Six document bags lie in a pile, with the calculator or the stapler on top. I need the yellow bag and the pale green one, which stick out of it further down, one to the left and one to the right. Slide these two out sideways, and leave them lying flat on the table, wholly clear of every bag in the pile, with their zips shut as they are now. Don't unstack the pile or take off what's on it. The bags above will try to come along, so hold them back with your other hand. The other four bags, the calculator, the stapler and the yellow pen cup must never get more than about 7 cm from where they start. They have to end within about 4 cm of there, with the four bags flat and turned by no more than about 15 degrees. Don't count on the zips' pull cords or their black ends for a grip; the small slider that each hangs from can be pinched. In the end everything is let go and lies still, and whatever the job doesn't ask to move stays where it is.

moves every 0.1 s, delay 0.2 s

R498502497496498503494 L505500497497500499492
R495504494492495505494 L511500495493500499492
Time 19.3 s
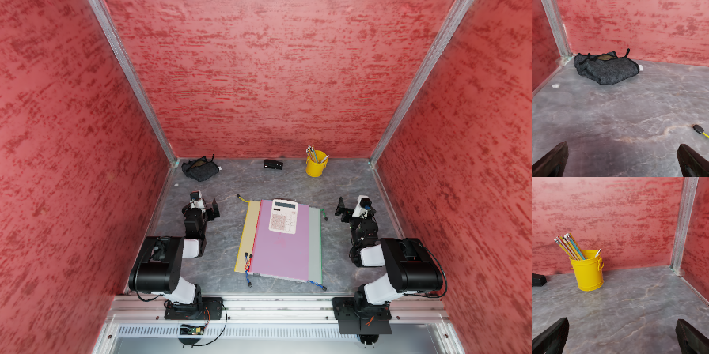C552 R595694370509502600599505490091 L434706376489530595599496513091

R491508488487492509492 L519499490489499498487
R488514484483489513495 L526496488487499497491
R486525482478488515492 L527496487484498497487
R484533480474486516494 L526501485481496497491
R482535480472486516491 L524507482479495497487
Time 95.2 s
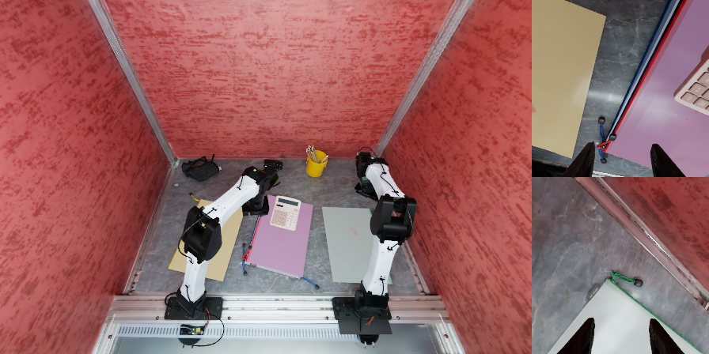C552 R625707379549587496558464427045 L491702354491600500599509513046

done
